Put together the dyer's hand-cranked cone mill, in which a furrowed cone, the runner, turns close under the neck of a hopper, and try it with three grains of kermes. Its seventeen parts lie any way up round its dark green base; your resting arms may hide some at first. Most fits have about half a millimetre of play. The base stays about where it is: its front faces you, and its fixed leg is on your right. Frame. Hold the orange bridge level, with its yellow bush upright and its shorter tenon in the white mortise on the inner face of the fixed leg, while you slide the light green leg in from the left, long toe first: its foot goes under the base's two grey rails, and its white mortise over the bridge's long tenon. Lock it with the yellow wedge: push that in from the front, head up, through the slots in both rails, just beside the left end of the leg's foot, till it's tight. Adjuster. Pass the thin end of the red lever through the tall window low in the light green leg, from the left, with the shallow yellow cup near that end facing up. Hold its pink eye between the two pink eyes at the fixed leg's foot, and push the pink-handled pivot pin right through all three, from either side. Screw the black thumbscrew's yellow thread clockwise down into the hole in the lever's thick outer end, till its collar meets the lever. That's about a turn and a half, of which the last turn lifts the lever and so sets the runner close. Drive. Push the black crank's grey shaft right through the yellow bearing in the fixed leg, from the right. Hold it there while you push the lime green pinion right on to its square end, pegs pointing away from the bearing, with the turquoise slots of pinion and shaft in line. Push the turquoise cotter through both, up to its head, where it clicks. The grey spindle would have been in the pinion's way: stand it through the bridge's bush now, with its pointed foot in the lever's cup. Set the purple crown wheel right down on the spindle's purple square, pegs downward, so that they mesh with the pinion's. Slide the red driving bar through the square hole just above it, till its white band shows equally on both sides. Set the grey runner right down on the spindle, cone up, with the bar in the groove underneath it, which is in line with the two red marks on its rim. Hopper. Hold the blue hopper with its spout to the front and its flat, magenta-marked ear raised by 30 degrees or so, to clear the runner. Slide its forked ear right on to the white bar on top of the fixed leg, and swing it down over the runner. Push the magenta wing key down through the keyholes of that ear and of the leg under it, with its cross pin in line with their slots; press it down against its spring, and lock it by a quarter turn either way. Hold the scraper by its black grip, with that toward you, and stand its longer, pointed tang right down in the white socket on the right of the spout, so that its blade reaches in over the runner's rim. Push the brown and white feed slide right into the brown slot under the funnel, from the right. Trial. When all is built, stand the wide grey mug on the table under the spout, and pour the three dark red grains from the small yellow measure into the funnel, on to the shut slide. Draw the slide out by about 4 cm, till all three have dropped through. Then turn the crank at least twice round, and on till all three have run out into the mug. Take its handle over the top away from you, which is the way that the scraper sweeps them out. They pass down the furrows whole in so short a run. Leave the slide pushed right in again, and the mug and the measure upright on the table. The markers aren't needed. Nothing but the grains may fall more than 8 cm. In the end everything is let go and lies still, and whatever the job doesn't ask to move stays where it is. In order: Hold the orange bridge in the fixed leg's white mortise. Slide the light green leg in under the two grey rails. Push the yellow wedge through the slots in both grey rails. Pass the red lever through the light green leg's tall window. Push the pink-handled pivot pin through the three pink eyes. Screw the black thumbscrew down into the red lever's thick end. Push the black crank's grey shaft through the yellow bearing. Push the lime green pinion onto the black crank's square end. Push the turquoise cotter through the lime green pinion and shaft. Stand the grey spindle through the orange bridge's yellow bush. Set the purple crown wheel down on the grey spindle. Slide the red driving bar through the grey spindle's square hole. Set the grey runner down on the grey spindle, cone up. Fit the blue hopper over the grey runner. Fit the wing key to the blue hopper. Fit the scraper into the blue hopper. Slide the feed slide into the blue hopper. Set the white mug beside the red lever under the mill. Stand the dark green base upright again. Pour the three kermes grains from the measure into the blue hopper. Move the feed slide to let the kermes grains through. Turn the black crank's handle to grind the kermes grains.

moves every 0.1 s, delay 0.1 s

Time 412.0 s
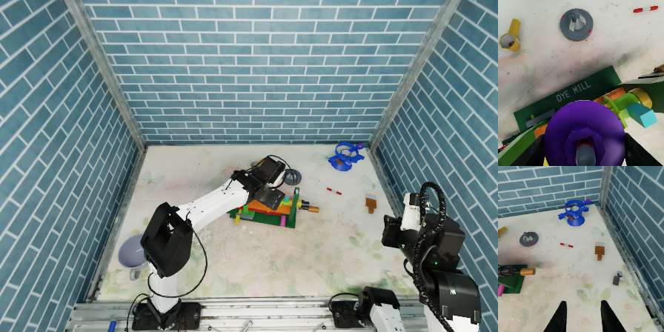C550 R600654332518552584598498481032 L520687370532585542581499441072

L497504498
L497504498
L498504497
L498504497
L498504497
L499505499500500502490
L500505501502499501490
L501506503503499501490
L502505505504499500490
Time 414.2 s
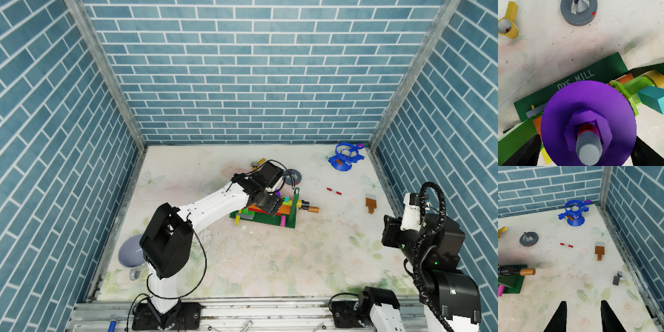C550 R600654332518552584598498481032 L517691367527588540581502441083

L508490508504500496500
L506493506503500497500
L503496503
hold
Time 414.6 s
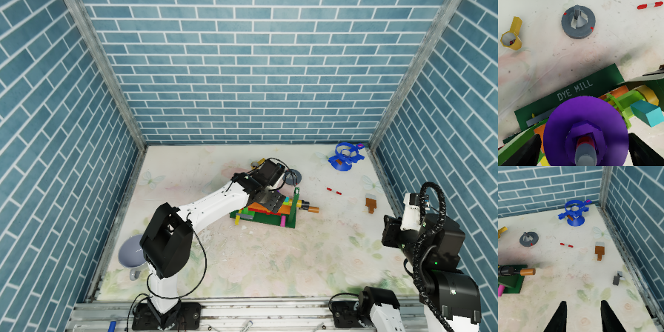C550 R600654332518552584598498481032 L519689369530585543581501441083

hold
hold
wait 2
R500497507498497499500 L500498499
R499495513495495498500 L500496498500500499500
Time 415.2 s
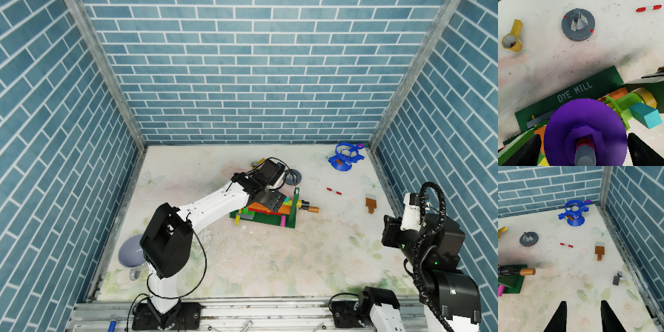C550 R600654332518552584598498481032 L519688370531584544581501441083

R498497530489487494500 L498491495
R497499543484480490500 L495486490
R498508558481472487500 L492475482
R499514567480465486500 L489462474
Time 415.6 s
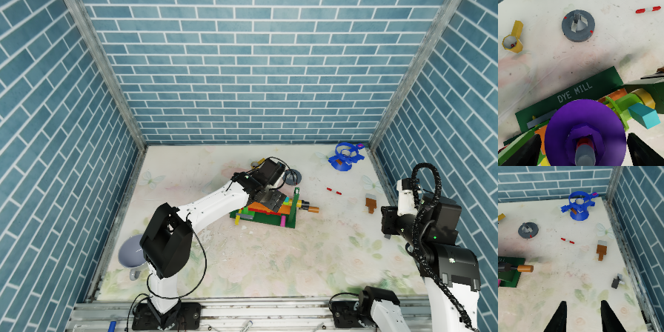C550 R600654341512563577599491492032 L519688370531585544581501441083

R500523571482461487500 L481449468501499498500
R500529572485458489500 L472444466502497498500
R500539567488458492500 L450454474502492498500
R501543563491458495500 L433466482502489498500
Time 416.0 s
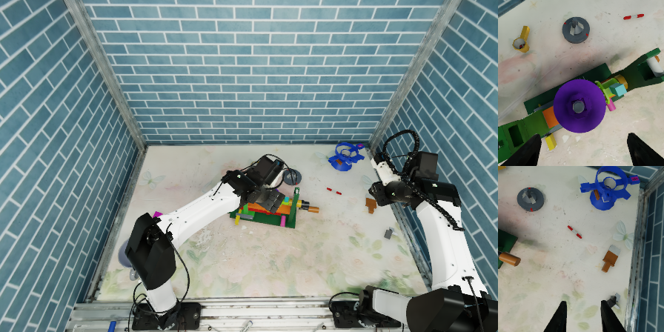C550 R602666365495581558594484529032 L516674362533583546581500441083

R501550557493460499500 L417482486502486498500
R501557552493461502500 L408492489501485499500
R500563543495463504500 L412490484503485498500
R499567536496465506500 L419484480504486498500
